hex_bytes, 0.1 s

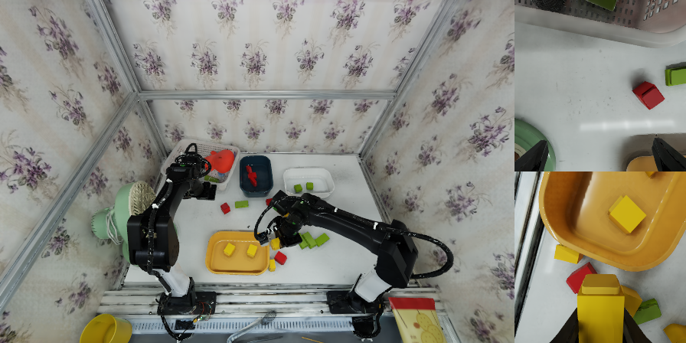R 95 774 305, -25 96 -10, -36 0 93, 31. L -227 749 489, 1 97 26, 100 0 -4, 89. Camera 889, 1 77 64, 100 -1 0

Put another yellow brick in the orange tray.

87C80B81D8037F2815FFF800800800800800800000
